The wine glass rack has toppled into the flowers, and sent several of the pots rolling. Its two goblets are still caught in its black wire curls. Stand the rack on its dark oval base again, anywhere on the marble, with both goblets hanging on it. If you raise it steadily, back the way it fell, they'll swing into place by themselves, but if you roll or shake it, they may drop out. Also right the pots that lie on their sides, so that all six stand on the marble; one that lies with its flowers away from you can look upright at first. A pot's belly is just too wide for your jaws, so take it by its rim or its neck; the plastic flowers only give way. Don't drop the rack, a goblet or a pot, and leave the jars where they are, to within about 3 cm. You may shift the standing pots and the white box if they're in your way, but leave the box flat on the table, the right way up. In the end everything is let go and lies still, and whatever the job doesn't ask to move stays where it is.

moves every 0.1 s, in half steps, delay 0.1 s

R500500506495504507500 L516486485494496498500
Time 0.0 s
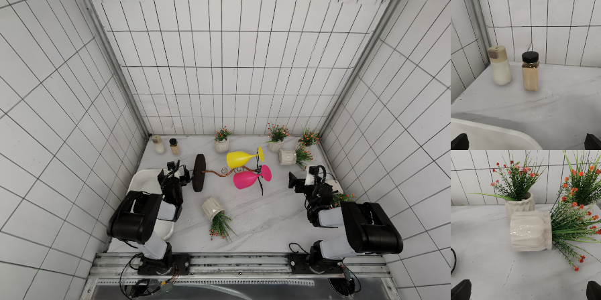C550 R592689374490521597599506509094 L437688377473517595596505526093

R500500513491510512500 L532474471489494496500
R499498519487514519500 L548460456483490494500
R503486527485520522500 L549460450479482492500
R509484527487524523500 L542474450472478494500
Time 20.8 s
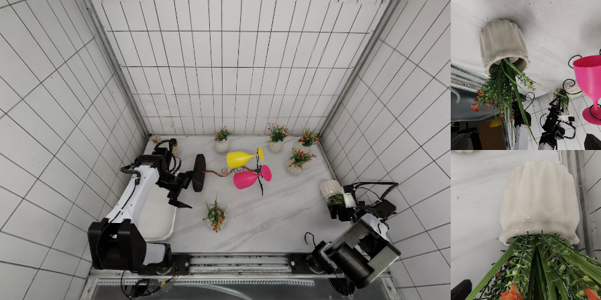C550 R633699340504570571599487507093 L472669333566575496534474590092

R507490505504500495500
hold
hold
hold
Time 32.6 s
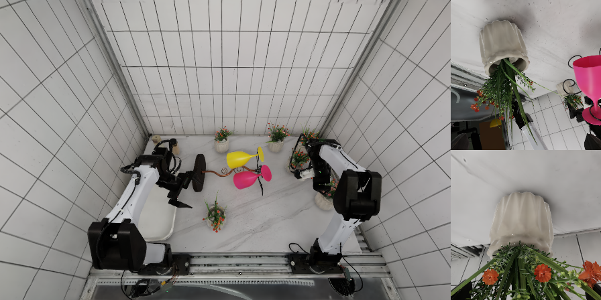C550 R615690356539590481534505594092 L472669333566575497534474590092

R424468510509490557500
R423468512511490557500
R423468512512490560500
R425468513512490560500
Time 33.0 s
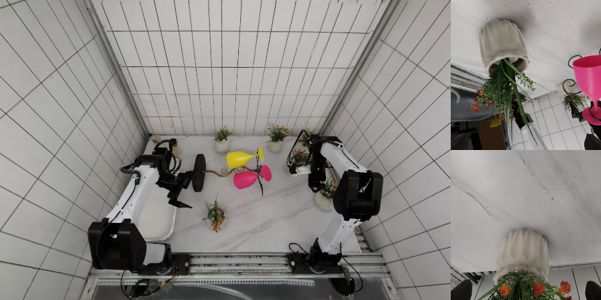C550 R606690359518597485529509595092 L472669333566575497534474590092

R423466516514490561500
R421466522516490561500
R420466526517490562500
R421468528517490562500
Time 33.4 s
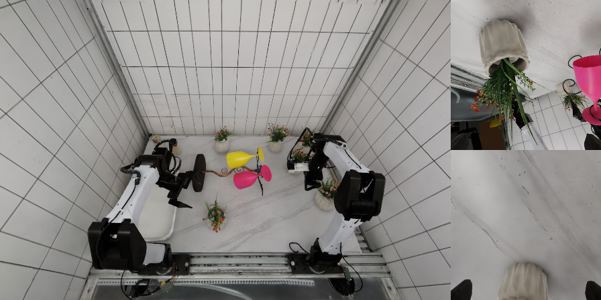C550 R596690361491599489524512596092 L472669333566575497534474590092

R420470530517490562500
R420472532517490562500
R420472532517492562500
R420472530517492562494
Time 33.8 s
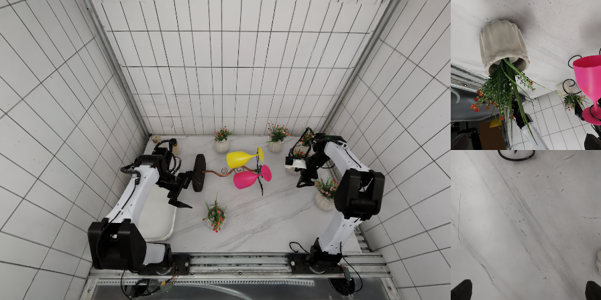C550 R584689366462592496517512598092 L472669333566575497534474590092

R421472528517492564494
R423474524516492566487
R423474524516492566487
R422470526516492566487
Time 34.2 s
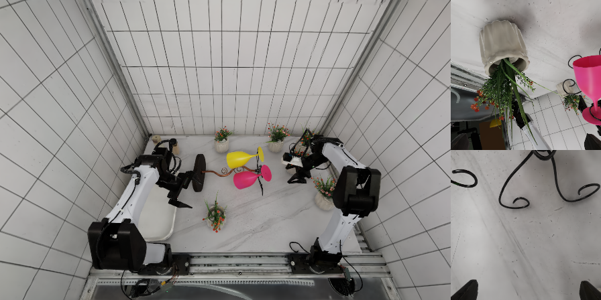C550 R574689370438578499511510599077 L472669333566575497534474590092

R426468526516494561487
R443466521514494548487
R449466517514496544487
R452464514513494539487
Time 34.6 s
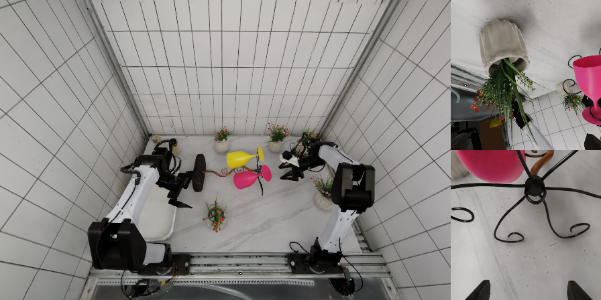C550 R568689373423564502509507599060 L472669333566575497534474590092

R453468510509494538487
R459470508509494533490
R468472505507496528495
R471472504505496526500
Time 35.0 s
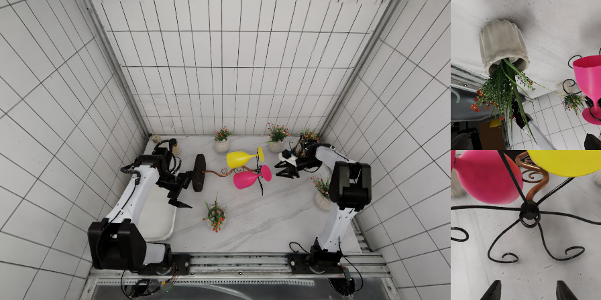C550 R562688376415552503506504600043 L472669333566575497534474590092

R471472504505496526500
R469474503505496526500
R471474504506496524500
R478474502504498518500
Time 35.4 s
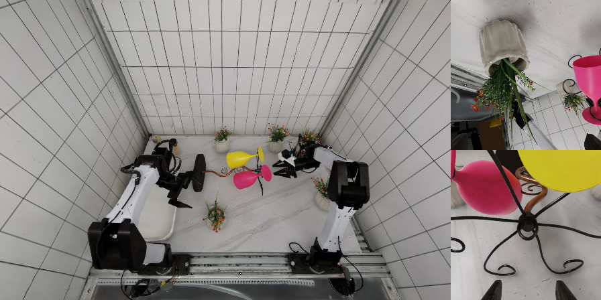C550 R560688377411545503505502600043 L472669333566575497534474590093

R482474502503498516500
R488476498500498513500
R489476496498498510500
R489478496498498510500
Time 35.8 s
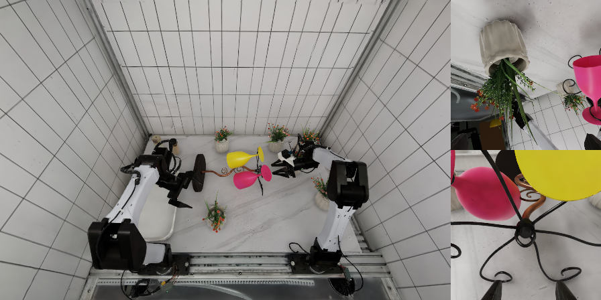C550 R559687377410543504504500600043 L472669333566575497534474590093

R489476496498498510500
R491478497499500508500
R494482498
R498486499
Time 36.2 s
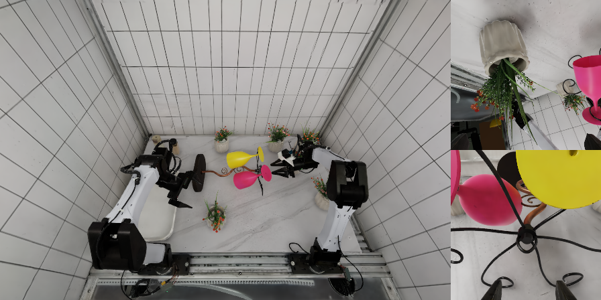C550 R558686377408539503504501600043 L472669333566575497534474590093

R498488499
R500490500
R500492500
R500492500
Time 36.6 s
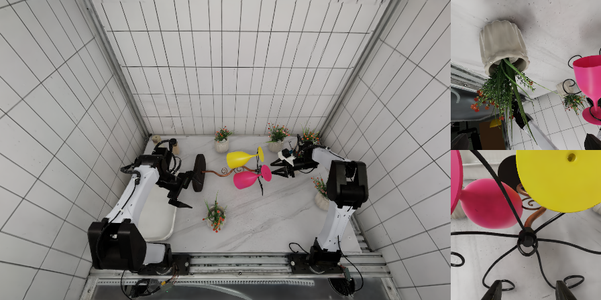C550 R557685377408538503504502600043 L472669333566575497534474590093

R500492500
R500492500
R500494500
hold
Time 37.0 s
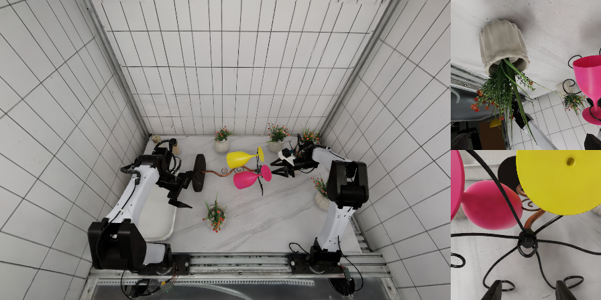C550 R557684377408539503504502600043 L472669333566575497534474590093

hold
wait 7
R489506500
R477510500
R464516499
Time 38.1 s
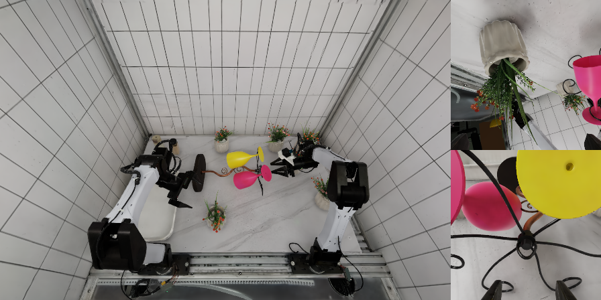C550 R556685377408539503504501600043 L472669333566575497534474590093

R459516502
R467512507
R474510512
R480508514
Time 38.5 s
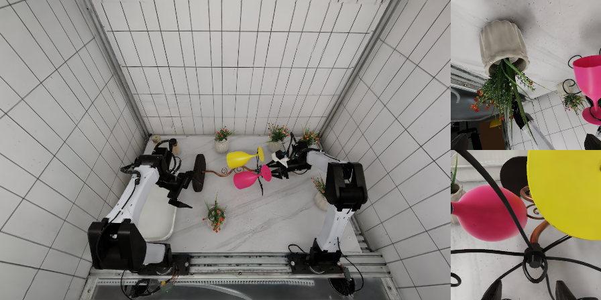C550 R549687376408538502503502600043 L472669333566575497534474590093

R483510511
R484510509
R491508507
R491508507
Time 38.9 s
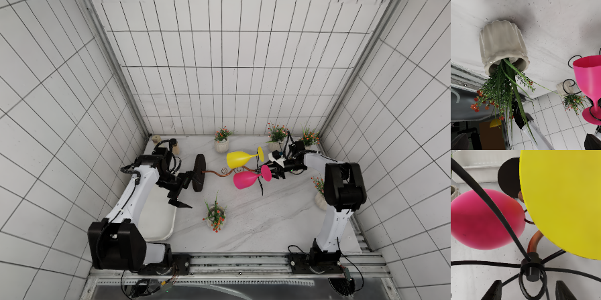C550 R546688376407538502503502600043 L472669333566575497534474590093

R491508507
R489510507
R493510506
R498508506
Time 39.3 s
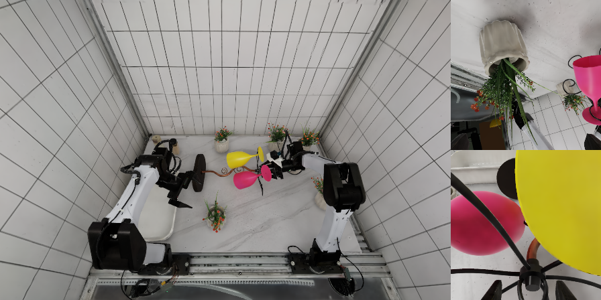C550 R544689376407538502503503600043 L472669333566575497534474590093

R502506505
R502506505
R503506503
R503506503
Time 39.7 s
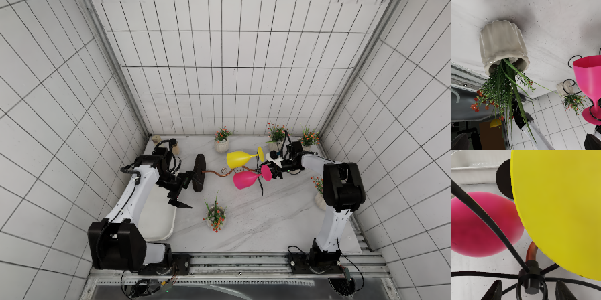C550 R544689377407538502504503600043 L472669333566575497534474590093

R503504503
hold
hold
hold
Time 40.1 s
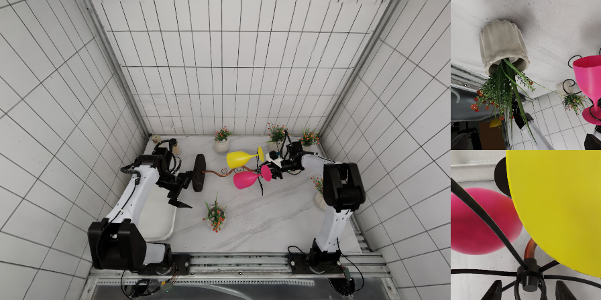C550 R544689377408539503504502600043 L472669333566575497534474590093

hold
R500500500500500500495
R500500500500500500495
R500500500500500500490
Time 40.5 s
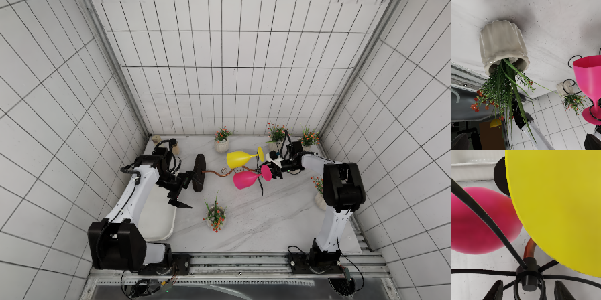C550 R544689377408539503504502600039 L472669333566575497534474590093

R500500500500500500490
R500500500500498500490
R500500500500498500490
R500500500500500500490
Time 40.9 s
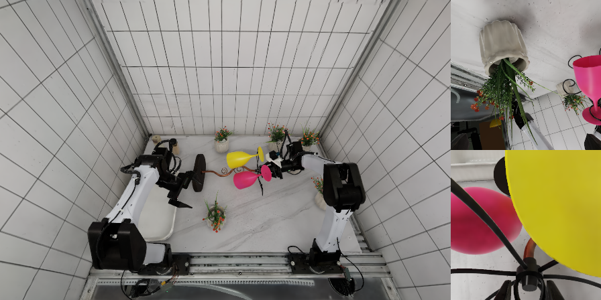C550 R544689377408539503504502600027 L472669333566575497534474590093

R500498500500500500490
R500500500500500500495
R500498500500500500495
R500500500500500500495
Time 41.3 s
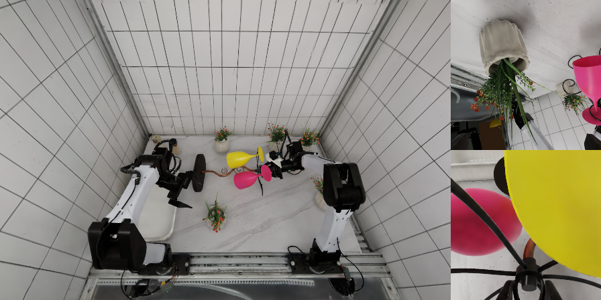C550 R544689377408539503504502600025 L472669333566575497534474590093

R500500500500500500505
hold
R500500500
R509490499
R520480497
R533466491501502498500
R542452486
R551434478500506500500
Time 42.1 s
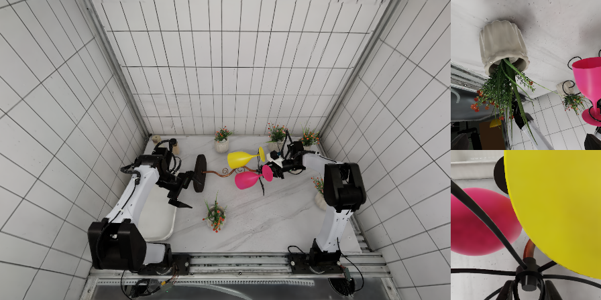C550 R547688376409541503504502600025 L472669333566575497534474590093

R555422473500508500500
R554414465500512500500
R549410461499514502500
R541412453499516502500
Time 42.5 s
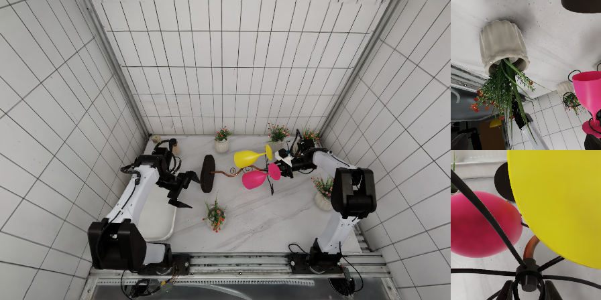C550 R556678372411545509511501599025 L472669333566575497534474590093

R535420447499518502500
R526428441497520501500
R520430441495522502500
R510430444493524502500
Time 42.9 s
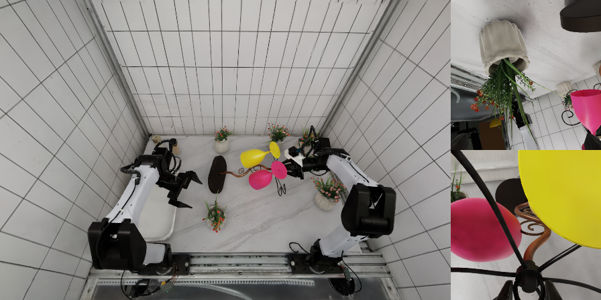C550 R561666364414548519520498598025 L472669333566575497534474590093

R506430445493528502500
R495430449489530500500
R487430455489532500500
R476432467485532499500
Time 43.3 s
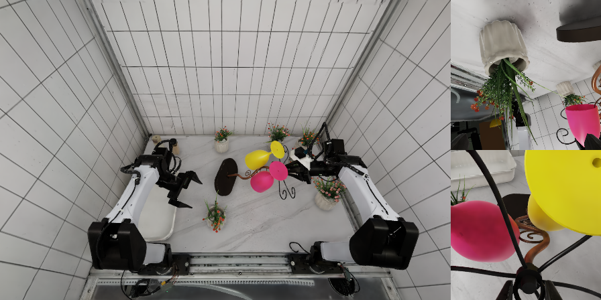C550 R561654354420551530533496594025 L472669333566575497534474590093

R468436477484532498500
R460440498484528496500
R454434515484526496500
R448438530487524495500
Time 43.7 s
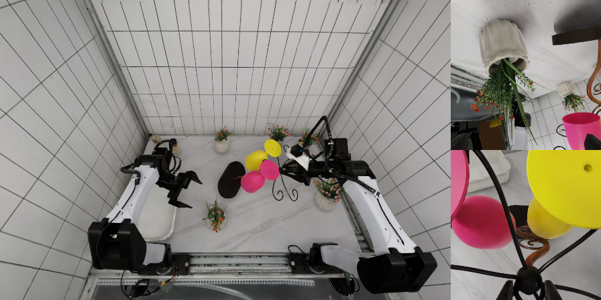C550 R554646350426558536542498591025 L472669333566575497534474590093

R446442542487522495500
R444458554487518495500
R444466558487516495500
R445474556489514494500
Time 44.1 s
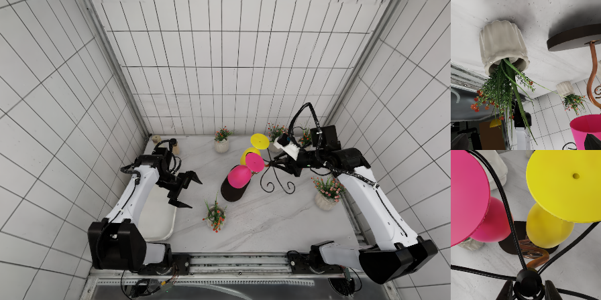C550 R544638355431563535545500589025 L472669333566575497534474590093

R447478555491514495500
R451482552493512495500
R454484549494512498500
R455488547496510499500
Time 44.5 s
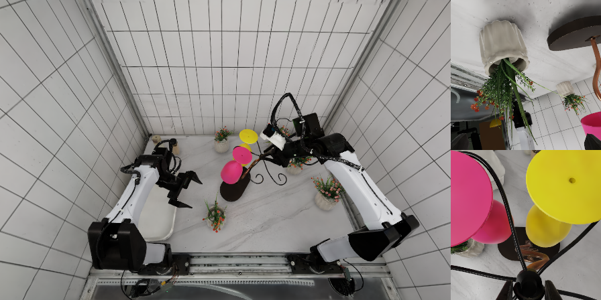C550 R535636360435569533546501589025 L472669333566575497534474590093

R455488547496510499500
R455492547496510499500
R455492547498510499500
R455496547498508499500
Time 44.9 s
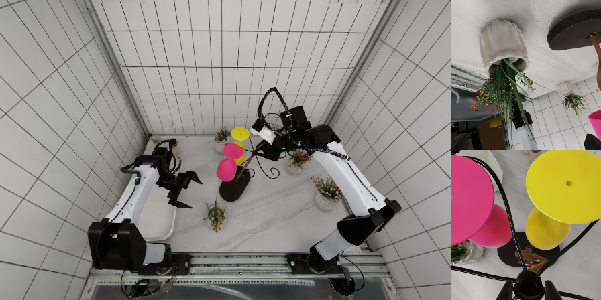C550 R528635365438571532547502588025 L472669333566575497534474590093

R455498547498508499500
R454502549498508499500
R455504547500508500500
R469504537500508500500
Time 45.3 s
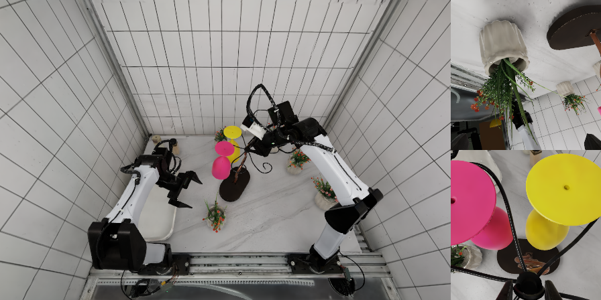C550 R522636368439573531547502588025 L472669333566575497534474590093

R471504536499508502500
R474506535499508502500
R473506537499510502500
R476506536501508503500
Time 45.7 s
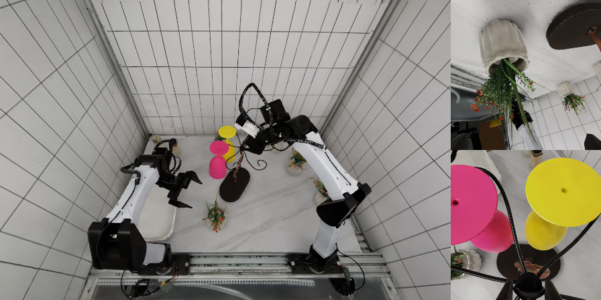C550 R517636371440574531547501589025 L472669333566575497534474590093

R479506535501508503500
R479506535500508504500
R483506534500510504500
R480506535500510504500
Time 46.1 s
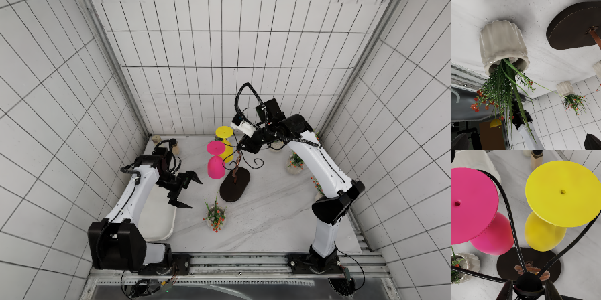C550 R514637372440574531546501589025 L472669333566575497534474590093

R476508536500508504500
R478508537500508504500
R481510533500506504500
R484510530500506504500
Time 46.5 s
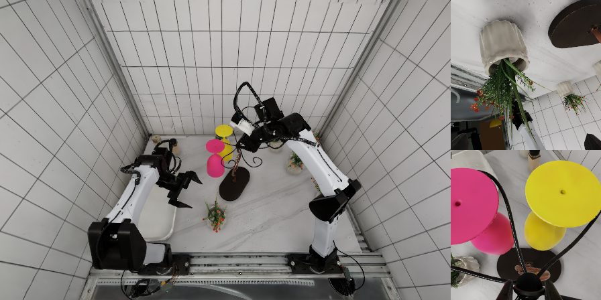C550 R514637374441574532548501588025 L472669333566575497534474590093

R486510527500506504500
R486510527500506504500
R486510527500506504500
R486510527
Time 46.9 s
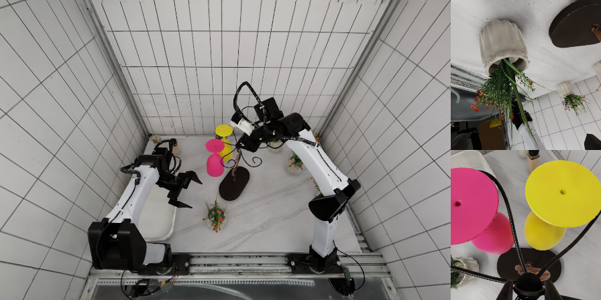C550 R513636374441574532549502587025 L472669333566575497534474590093

R487510523
R493510514
R498508506
R503508499
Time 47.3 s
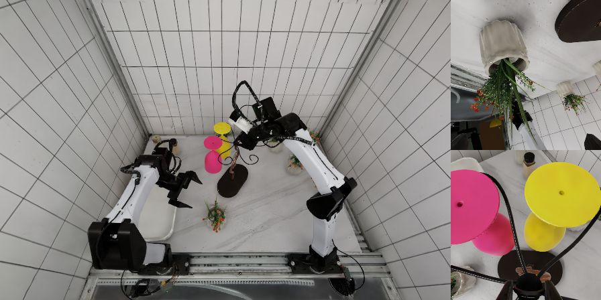C550 R511637377439572534550502586025 L472669333566575497534474590093

R503508497
R501508496
R501508496
R501508496
R503508497
R503508497
R503508497
R501508496
R503502499499498497520
R503498499499498497520
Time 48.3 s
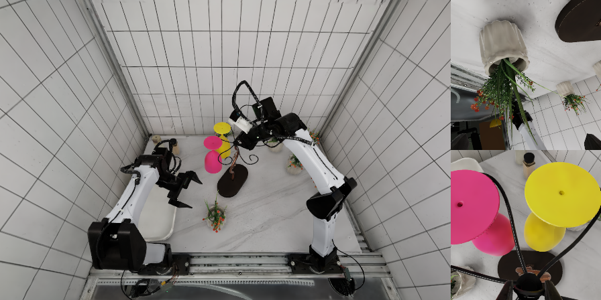C550 R511637377440572534550502586032 L472669333566575497534474590093

R503494499499500497516
R504478495504498501505
R505478493
R504478495
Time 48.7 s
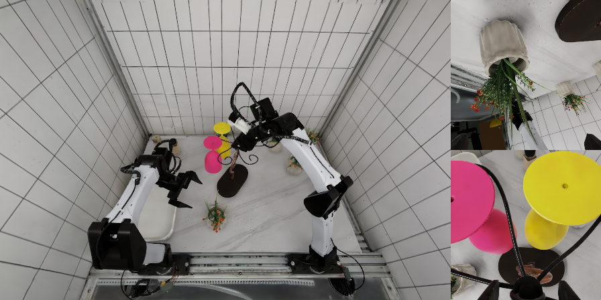C550 R511639378441574532550503586048 L472669333566575497534474590093

R502478494506498502500
R502478494
R508470490506498502500
R515464489507498505500
R526450482510498508510
R535440475512498513510
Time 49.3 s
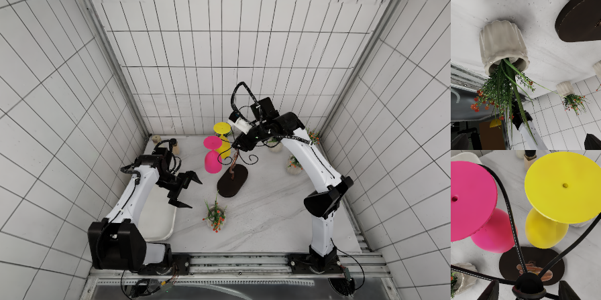C550 R512639377441574532551503586053 L472669333566575497534474590093

R542428469515498518512
R537416469519498524508
R520426480520496520500
R503446491517496517500
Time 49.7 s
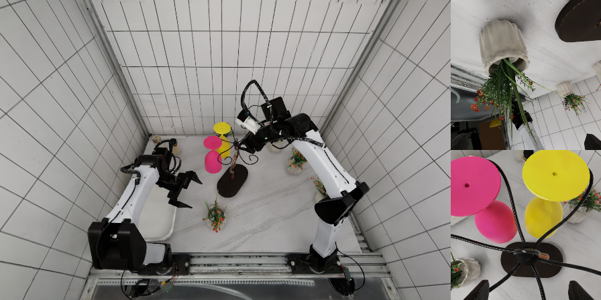C550 R519632373438570535552504585065 L472669333566575497534474590093

R494464498513496511500
R496476499508496507500
R497474497508496507500
R497472497508496507500
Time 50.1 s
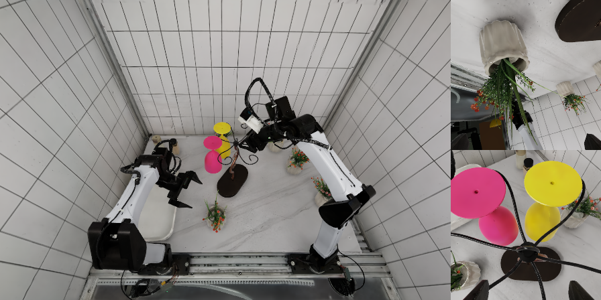C550 R519631373436568536551503586065 L472669333566575497534474590093

R499474497508496507500
R501478496507498505500
R503482497505498504500
R503488497
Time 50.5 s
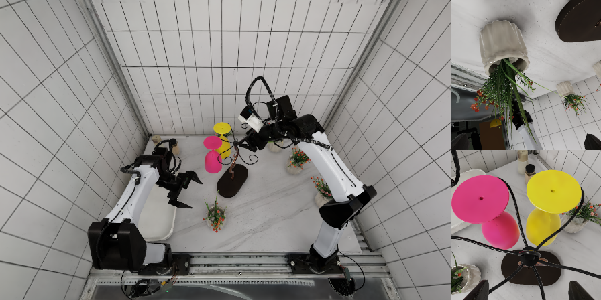C550 R518628373434565537550502587065 L472669333566575497534474590093

hold
hold
hold
hold
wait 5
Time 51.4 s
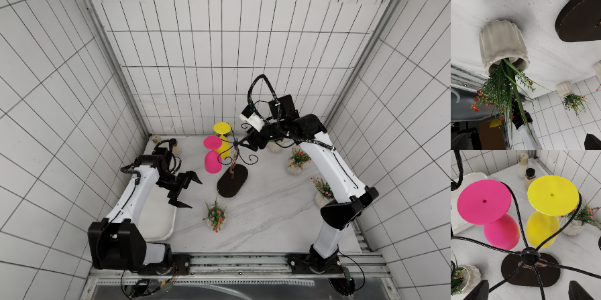C550 R518627373433564537549502587065 L472669333566575497534474590093

R500506500
R500506500
R500506500
R500506500
R500506500
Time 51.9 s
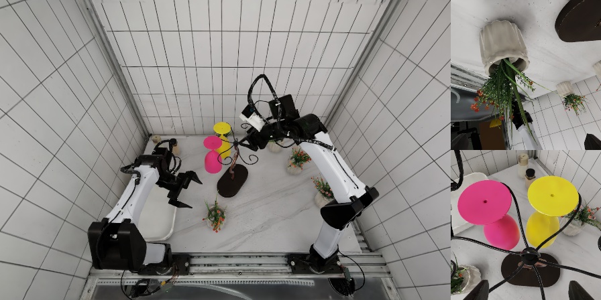C550 R519627373433564537549502587065 L472669333566575497534474590093

done
